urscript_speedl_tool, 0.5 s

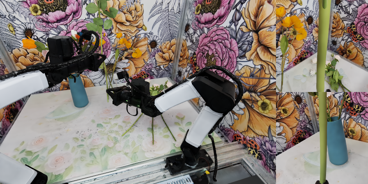R -140 394 575, -86 3 51, 51 20 84, 4. L -154 237 608, 57 12 81, 82 -6 -57, 5. Camera 633, 0 57 82, 100 0 0

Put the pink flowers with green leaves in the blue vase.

speedl(in_tool([-0.002, 0.001, -0.001, 0.00, 0.00, 0.01]), a=5) # right
rq_move(168) # right
speedl(in_tool([-0.001, -0.002, 0.000, 0.01, 0.00, 0.00]), a=5) # left
rq_move(255) # left
